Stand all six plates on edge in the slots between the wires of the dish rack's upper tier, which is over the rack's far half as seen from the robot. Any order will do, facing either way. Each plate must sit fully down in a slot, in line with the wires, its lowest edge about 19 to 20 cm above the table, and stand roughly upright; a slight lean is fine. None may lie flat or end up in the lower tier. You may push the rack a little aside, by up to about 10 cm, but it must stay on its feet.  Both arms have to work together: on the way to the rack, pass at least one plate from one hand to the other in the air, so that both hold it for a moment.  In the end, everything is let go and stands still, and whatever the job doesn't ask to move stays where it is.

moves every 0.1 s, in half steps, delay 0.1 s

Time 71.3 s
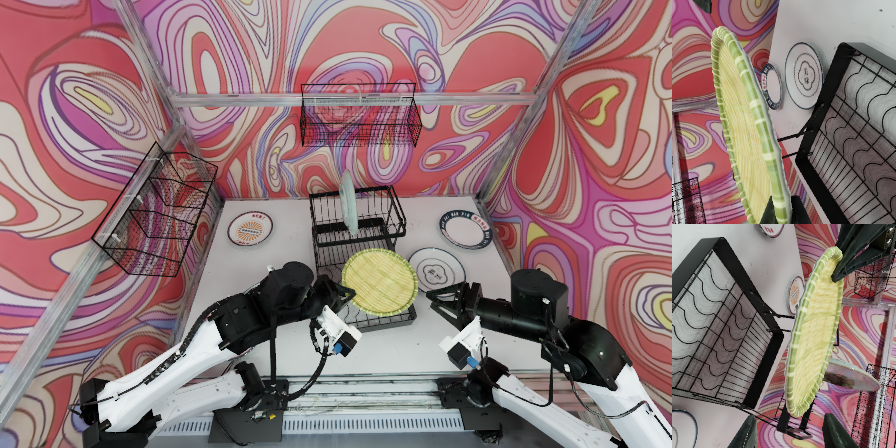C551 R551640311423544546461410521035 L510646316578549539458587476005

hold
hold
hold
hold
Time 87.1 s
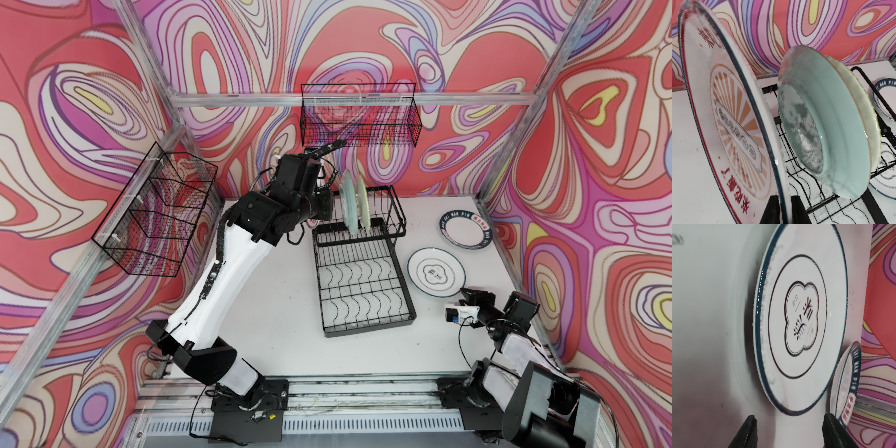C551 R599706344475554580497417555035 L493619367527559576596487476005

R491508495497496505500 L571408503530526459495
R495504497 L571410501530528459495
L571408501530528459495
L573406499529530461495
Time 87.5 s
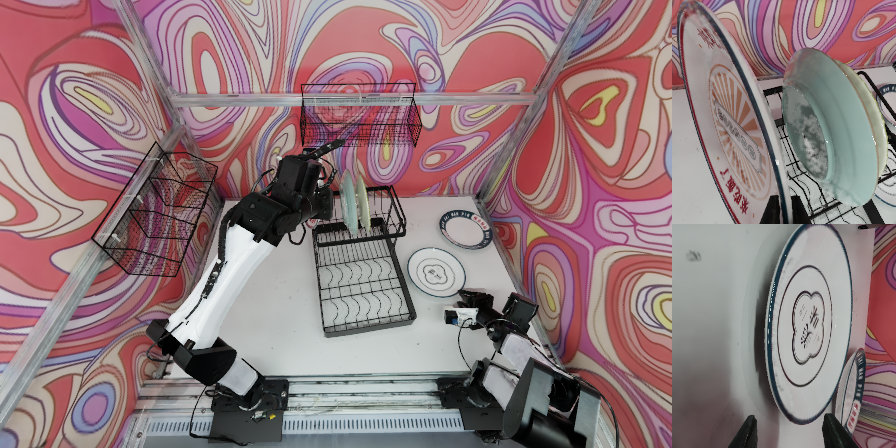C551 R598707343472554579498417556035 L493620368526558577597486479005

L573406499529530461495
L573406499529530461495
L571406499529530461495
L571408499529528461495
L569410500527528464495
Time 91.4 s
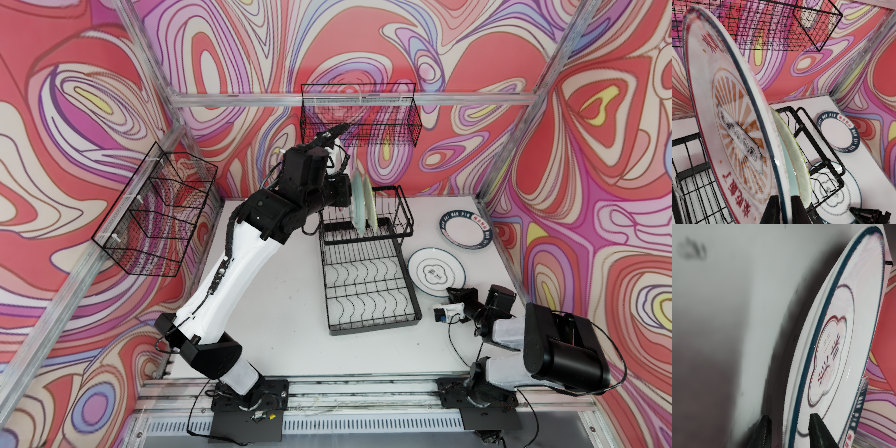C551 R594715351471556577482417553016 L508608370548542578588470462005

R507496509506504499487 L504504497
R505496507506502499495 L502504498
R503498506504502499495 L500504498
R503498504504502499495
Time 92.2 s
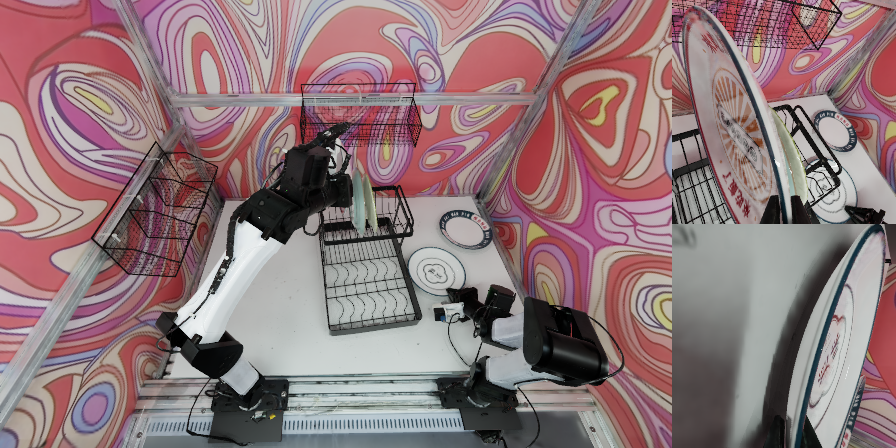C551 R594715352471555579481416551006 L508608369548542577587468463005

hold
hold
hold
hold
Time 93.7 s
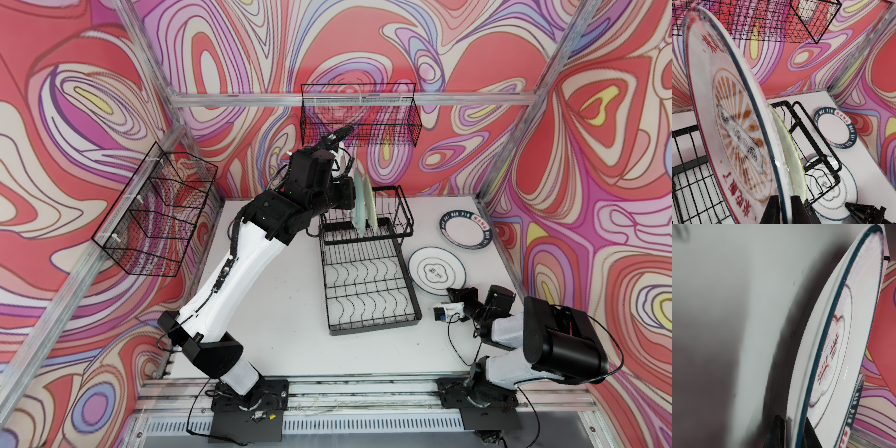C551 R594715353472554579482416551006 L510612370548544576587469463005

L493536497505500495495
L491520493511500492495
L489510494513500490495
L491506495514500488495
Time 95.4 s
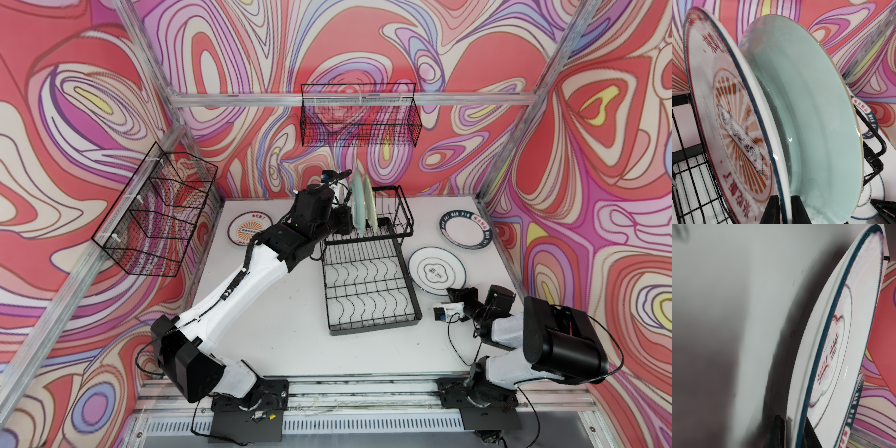C551 R594715353472554579482416551006 L509633370547544577588470463005

L499502492
L501502492
L501502494
L501502496
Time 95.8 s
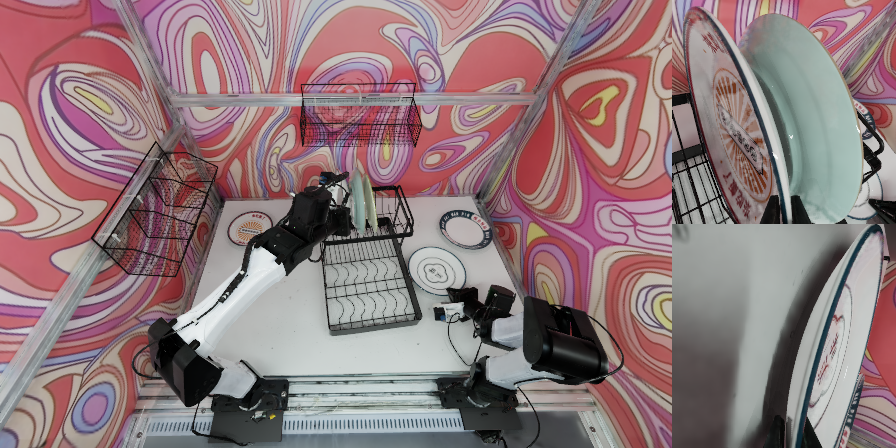C551 R594715353472554579482416551006 L508633370548542577587469462005

hold
hold
hold
R500494500 L500500498498500500515
R502488500502500502495 L500502498498500500515
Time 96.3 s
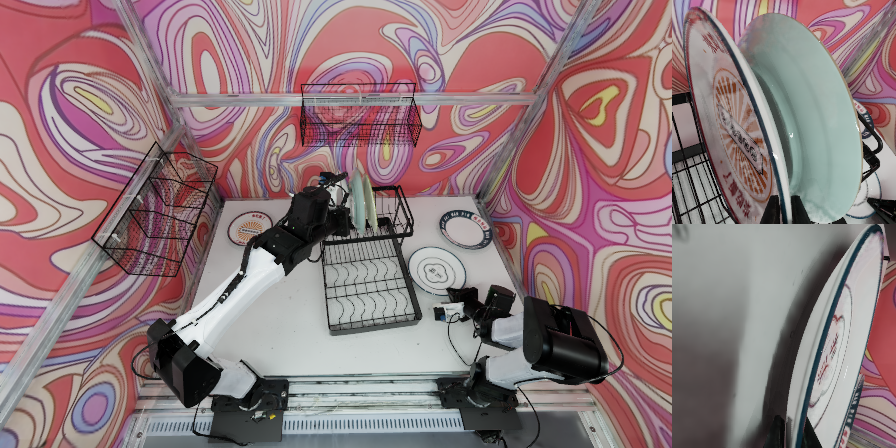C551 R594715353472554579482416551006 L508633370549542577587469462006

R506478499505500503495 L498502498498498500513
R508468501507500503495 L494518499493496505500
R512454500509500505495 L491528495489496508500
R512438502515496506496 L488528488489496508500
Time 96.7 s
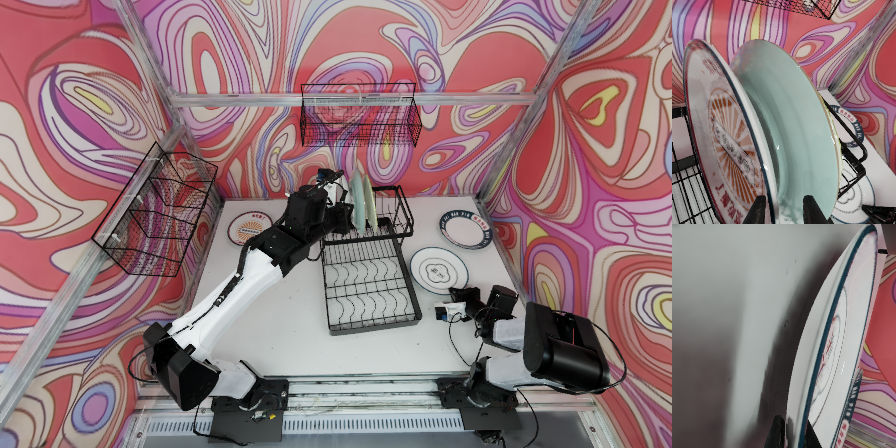C551 R596714352474554580483416552005 L509629369551537578585467459020

R509408519519494515496 L480518475489498508500
R499384533520490525496 L472510464491498507500
R485356547518488540496 L464502451491498507500
R473342551516488552496 L461502443491498507500
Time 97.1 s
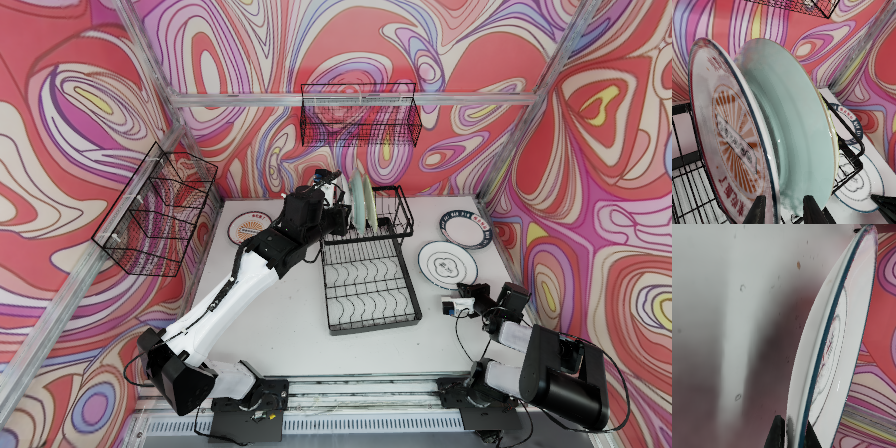C551 R600704354476550583489413549005 L506627366551537578585467459020

R461328548507488562496 L449524455492494515515
R455322547500488569496 L435546469493490523515
R442308543492488570496 L417572496495484537508
R427300539490484570496 L405586514501480548500
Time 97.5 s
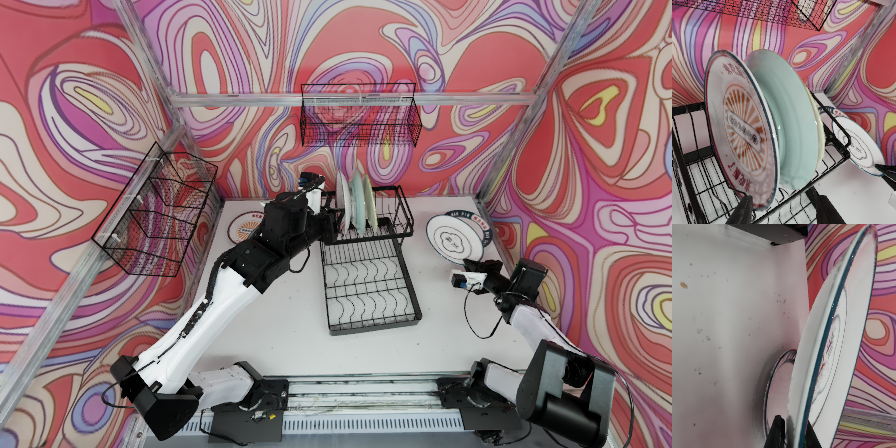C551 R600681364467540585511412546005 L500622359551534579586469459034

R413300529486482569496 L392598532505476560500
R408302522482482567496 L389604539506476566500
R403310515479482564496 L384606552509478573500
R401318511475484562496 L384608560510478577500
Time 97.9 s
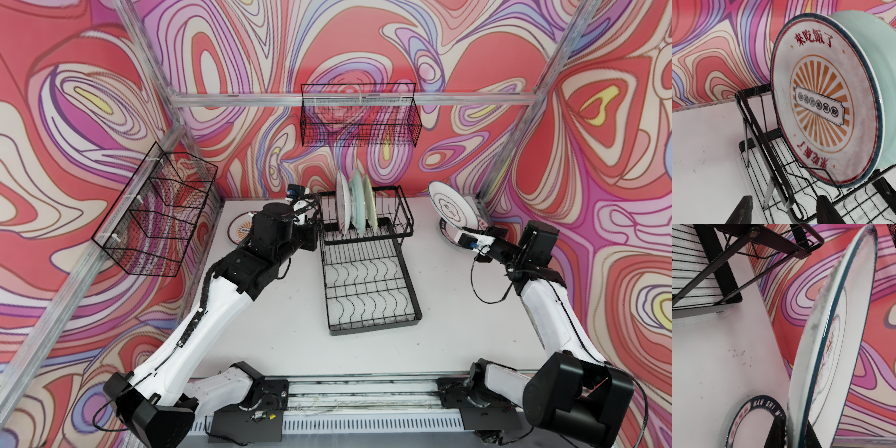C551 R590652372453533582533420551005 L484634363532541585594492468034

R397326501474486558496 L385616566507482584500
R396328497474488555496 L387622570501484589500
R400336495472492553496 L390630575496488592500
R406344494469496549496 L392642577488490593500
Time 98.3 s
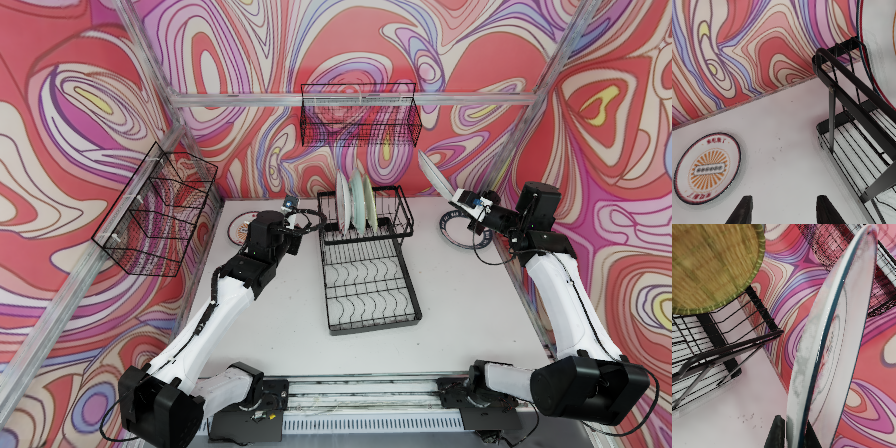C551 R574627375440528575548439562005 L467650372508545589593528478034

R410364493465502548496 L393646571484494593500
R414378493462506546496 L395642566481496592500
R420400492457510547496 L398638560479500588500
R426416491454514545496 L401634557478500584500
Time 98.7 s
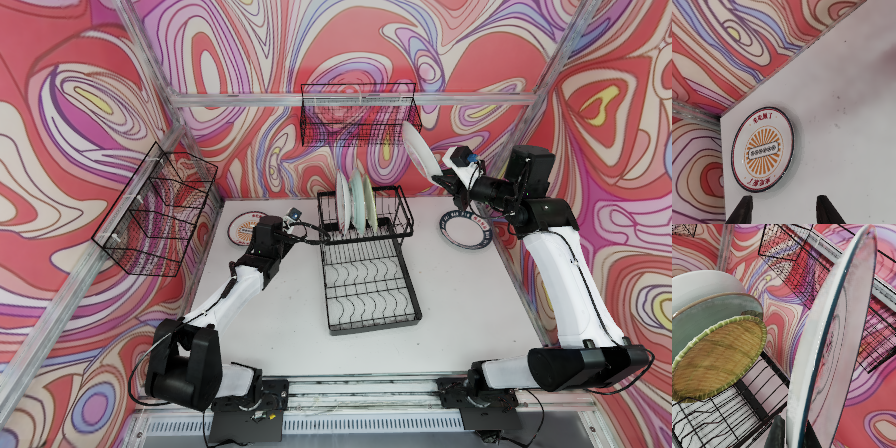C551 R558608377433528569559463572005 L452672383485551585574562476034

R436440491450520544496 L408628550477502576500
R442458491448524542496 L413624543477502572500
R452482489445526541496 L420612534477502564500
R458496490445530539496 L425604527478502558500
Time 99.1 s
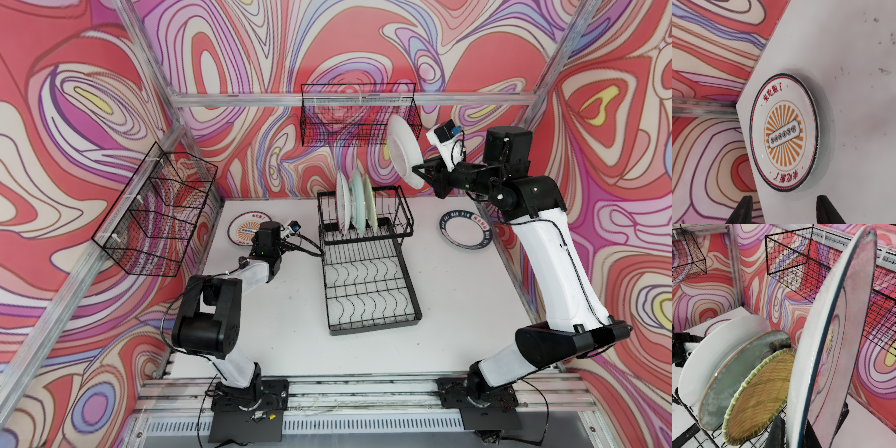C551 R546604377433535565568496573005 L440692392469551580548581467034

R466510491450530532496 L438586517481502547500
R470512490456528529496 L447574512484502541500
R477498495477520522496 L464548503488500528500
R482480499494512517496 L478532499491498518500
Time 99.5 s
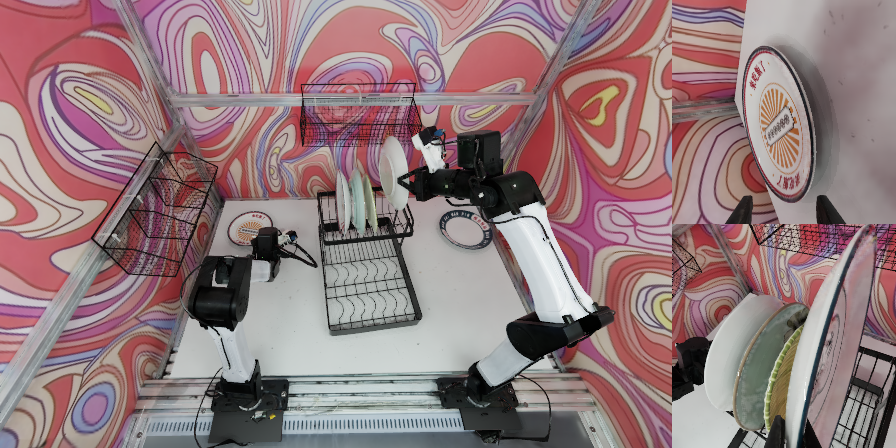C551 R539613376437549561577526558005 L432704396461549578529587460034

R488464502510506513496 L485524494492496511500
R490460503514502510496 L487526492491494507500
R492456503518500509496 L486528490491494505500
R492450501520498509496 L488532490491494505500
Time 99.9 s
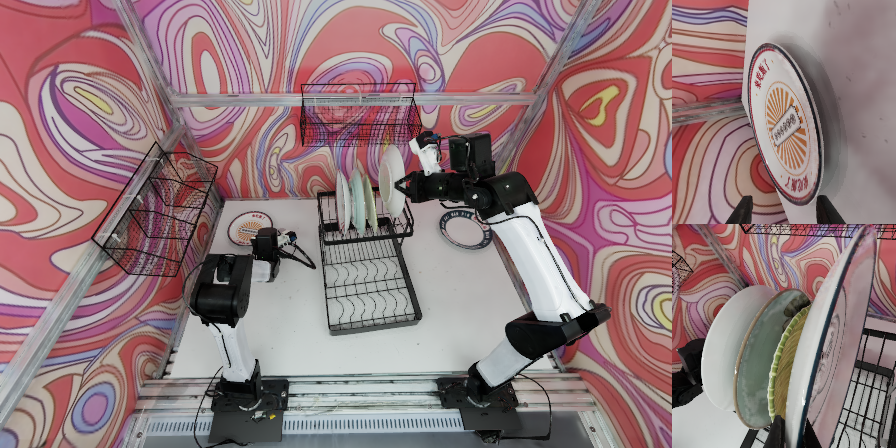C551 R539615375440552560579532552005 L431703397459547578525588460034

R490450501520498509496 L490530489490496503500
R490450500520496509496 L493522491492496503500
R490450501520496509496 L495510495
R494452501520498509496 L497506496
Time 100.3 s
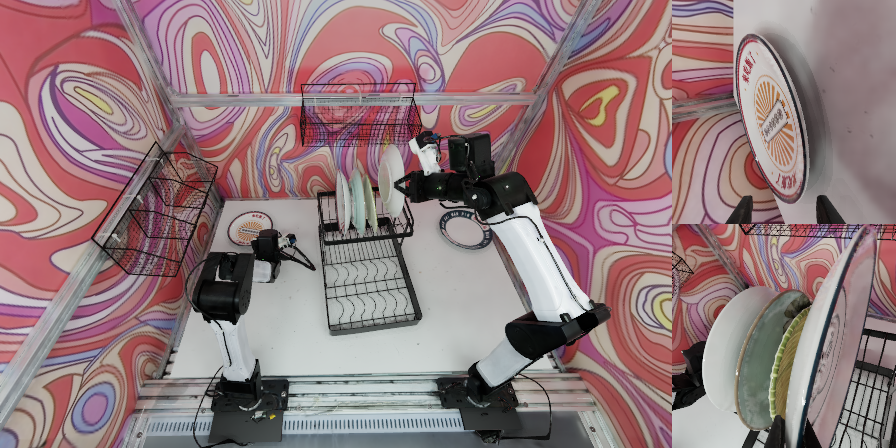C551 R538615376439551561579532552005 L430706396457548576523588458034

R496458501517498508496 L499506496
R497466496513498506496 L500506498
R499476494509498505496 L500506498
R501488492 L500504498
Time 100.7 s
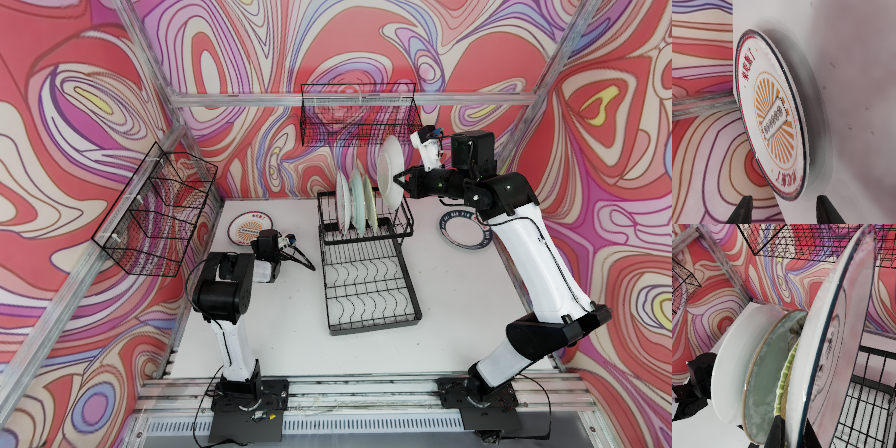C551 R537610377438545564578531554005 L429707396456548576523588458034

R499498494
R498506498
R498510500
R498510502
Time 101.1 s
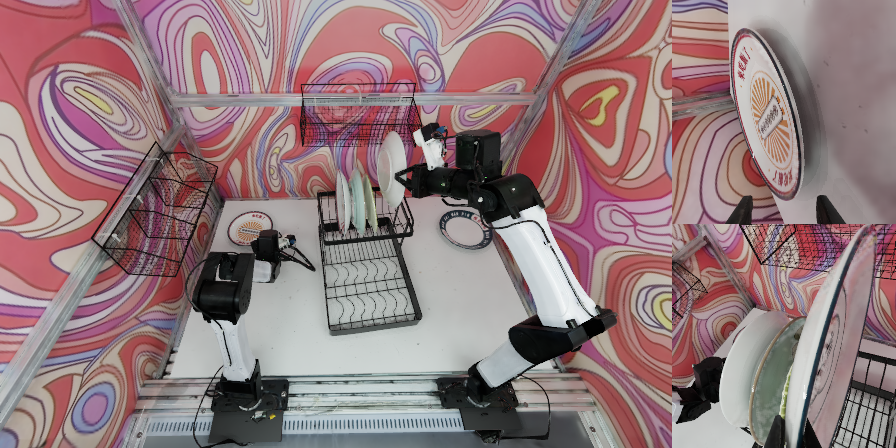C551 R538608375437543565577531555005 L429707395456549575523587457034

R498510502
R500506502
R500506502
R500506502
R500506502
R500506502
R500506502
R500506502
R500506502
R498510502499502496496 L498502502
R498516500501502494496 L497506505
R498526500503504493496 L491514509
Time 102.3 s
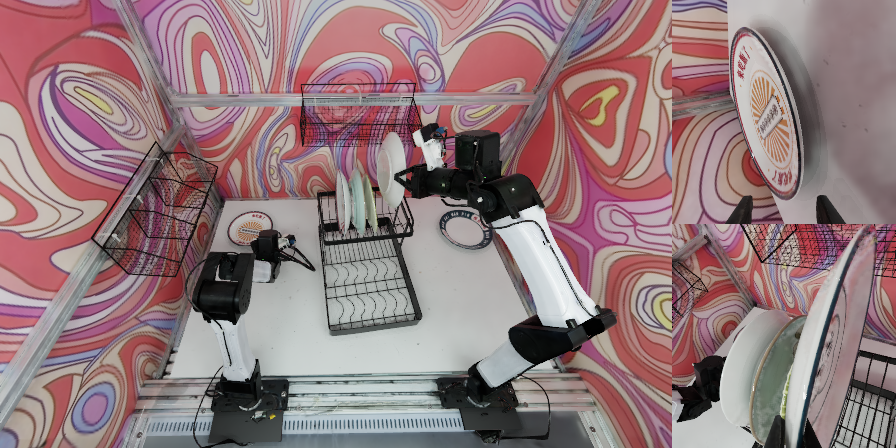C551 R537609375437543564577531556005 L429707395456549575523587457034

R500532500507506493496 L486520514
R506526499511506494496 L483518523
R510510499516506498496 L484512531
R510500500520504501496 L485504537506504499500
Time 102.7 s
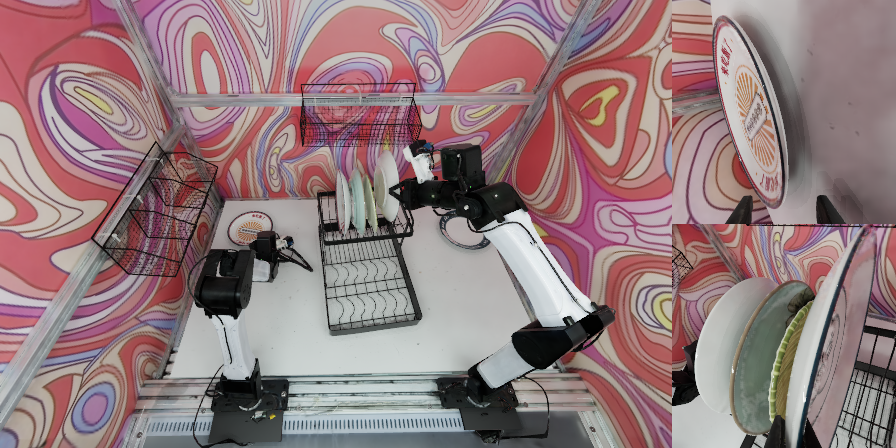C551 R536621375439551561579531553005 L426712396455551573524586455034

R507502503523504503496 L486500539506504501500
R505510503521504503496 L489496534506504501500
R503512506519504503496 L490496530
R503510504517502504496 L497500521504504501490
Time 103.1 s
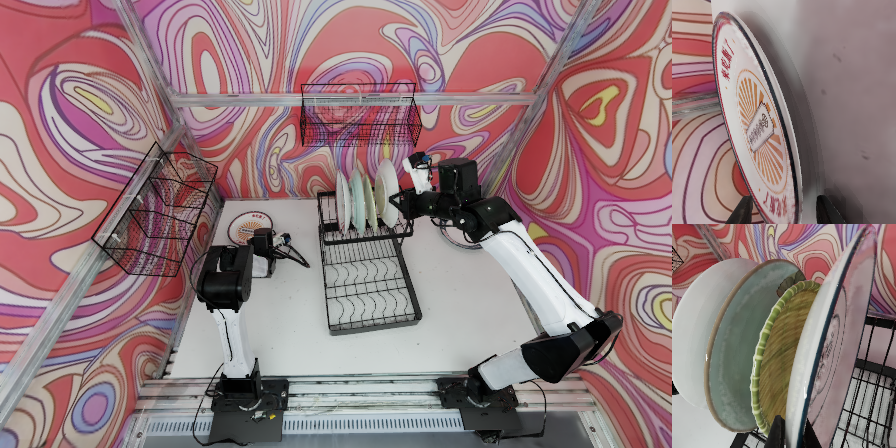C551 R537628375440549563580529553005 L423713401456550574525586456034

R502512502515500504496 L498504516504502501490
R504510499511500504496 L501508510502502502482
R506512497509498505496 L503508506502502502487
R505508495507498503496 L505504503504502501481
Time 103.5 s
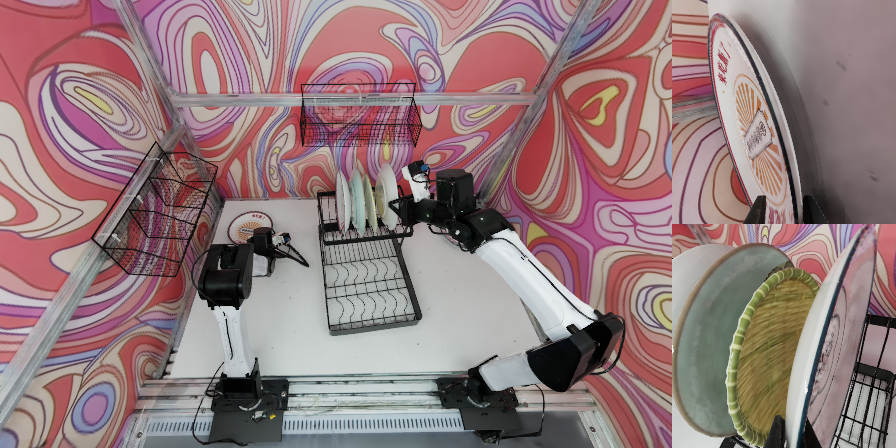C551 R537634376441547565580527553005 L423715402456551574524586455016

R505504493507498505496 L505502503504502501487
R503500493 L505502503
R501502494 L505500503
R501500494 L505500503
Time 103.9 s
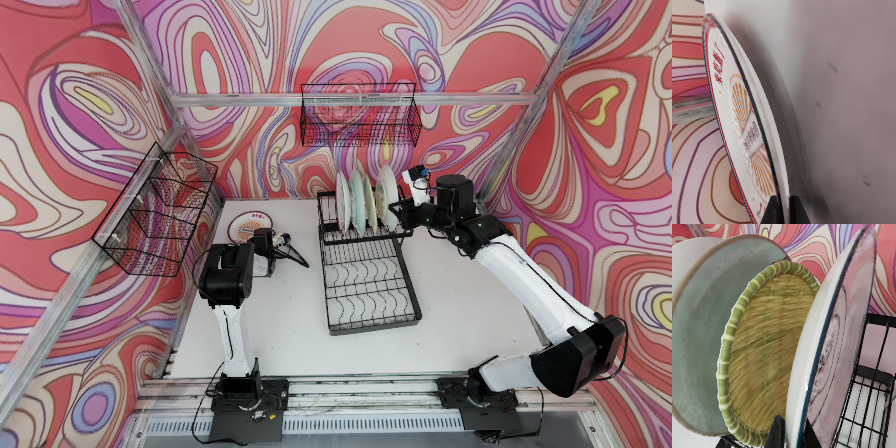C551 R538635376440545567580526554005 L423715403456551574524586455005

R501500494 L504500501
R501500494 L504500501
R501500494
R503500493
